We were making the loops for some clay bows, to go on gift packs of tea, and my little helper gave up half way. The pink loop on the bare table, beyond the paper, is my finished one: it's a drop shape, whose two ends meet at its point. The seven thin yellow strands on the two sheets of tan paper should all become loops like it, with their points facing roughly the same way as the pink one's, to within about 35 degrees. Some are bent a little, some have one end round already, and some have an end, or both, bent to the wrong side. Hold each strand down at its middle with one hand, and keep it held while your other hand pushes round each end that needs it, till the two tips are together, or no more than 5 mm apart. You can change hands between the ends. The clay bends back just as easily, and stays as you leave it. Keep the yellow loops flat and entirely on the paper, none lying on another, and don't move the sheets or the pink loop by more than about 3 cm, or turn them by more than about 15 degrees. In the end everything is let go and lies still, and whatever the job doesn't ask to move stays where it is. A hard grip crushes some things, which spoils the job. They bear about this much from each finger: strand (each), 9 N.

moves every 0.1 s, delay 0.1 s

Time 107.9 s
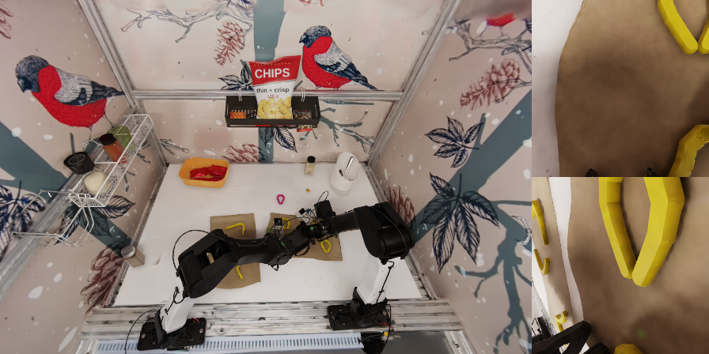C548 R526715353418557505557582502000 L513716346495583555600505503027

R501502499 L506499489499501496500
R501502500 L506499489500501497500
R501502500 L505499490500501497500
R501502500 L506498494500501497500
R501502499 L506498497500501497500
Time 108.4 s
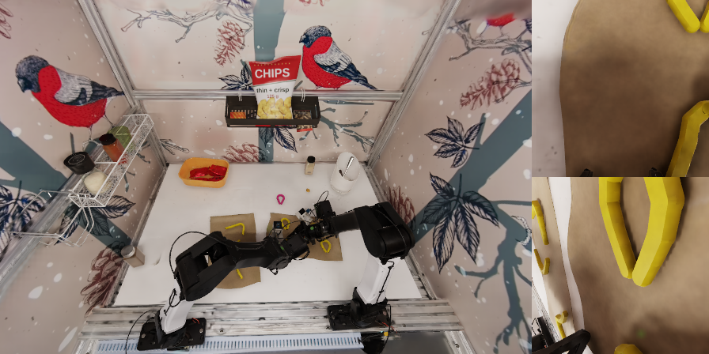C548 R526715353418557505557582502000 L513716343495583555600504502029

R501502499 L507498499500501497536
R501502499 L507498499500501497536
R501502500 L509499500500501496518
R501502500 L510499500501501496500
R501502500 L511499500501501496500
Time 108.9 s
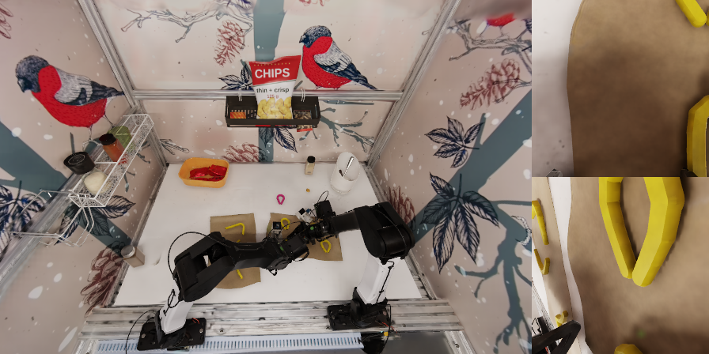C548 R526715353418557505557582502000 L512716342494584554600505502064

R501502499 L510499500501501496500
R501502500 L509499501500501496500
R501502499 L506499502
R501502499 L503499503
R501502500 L501499503
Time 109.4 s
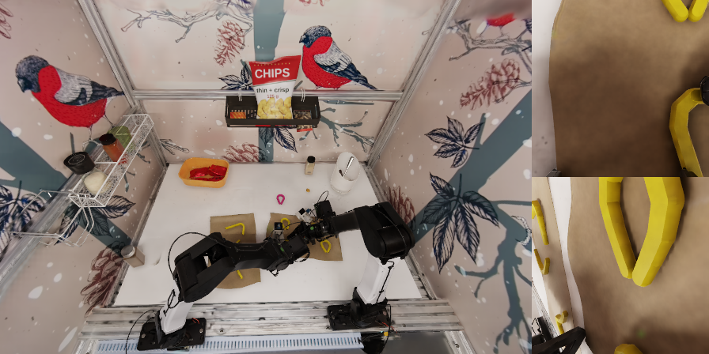C548 R526715353418557505557582502000 L514716341498584554600502501064

R501502500 L500499503
R501502500 L499499503
R501502500 L499499503
R501502500 L499499502
R501502499
R500487499 L500498501501499501460
R499472499 L500496502501499501460
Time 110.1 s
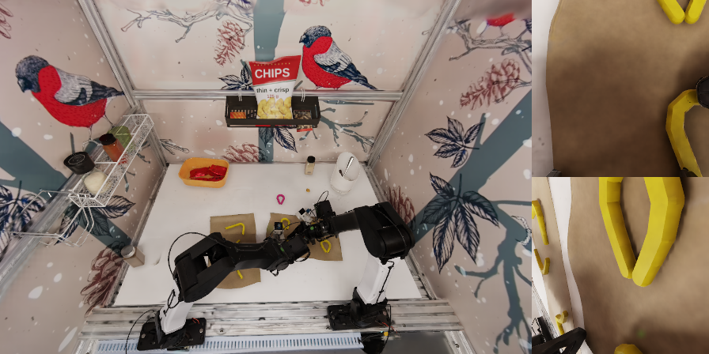C548 R526715353418557505557582502000 L515716342499584554600501501055

R498464501 L500495502501499501460
R497453502 L498479501501499501475
R493444504503499504500 L496463500501499502488
R493449502507499502500 L497459501500500497500
R494457498510500500500 L499459503499501491500
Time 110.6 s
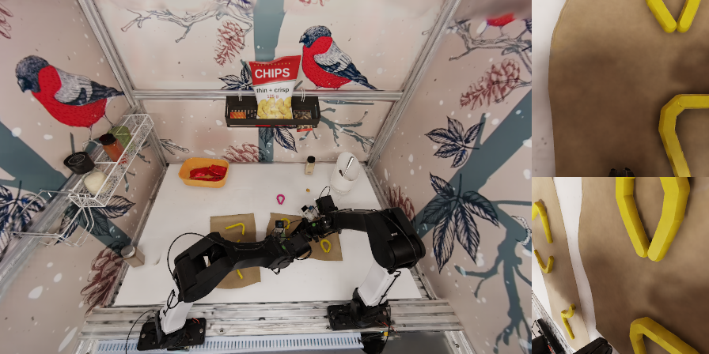C548 R528708353422563506563578499000 L516712342499584554600501501000

R498471492511502495500 L500472502495504486500
R501481489512504491500 L501488502491506484500
R504488487512505488500 L502499502488508483500
R504489489513506486500 L508501501487510481500
R504489493515507485500 L514496501488512478500
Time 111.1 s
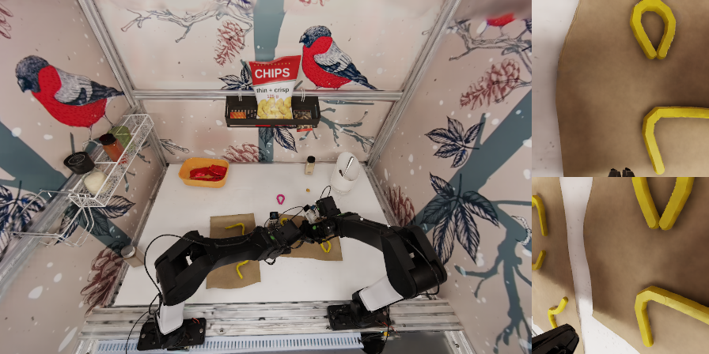C548 R531704348434573515574567505000 L515705344513587548599485501000

R504489494515507485500 L517492501489512476500
R505490496515508485500 L518497501488512476500
R505490498515509485500 L518502500487512477500
R505490499515509485500 L518502500487513476500
R505489500515510486500 L519501501487513476500
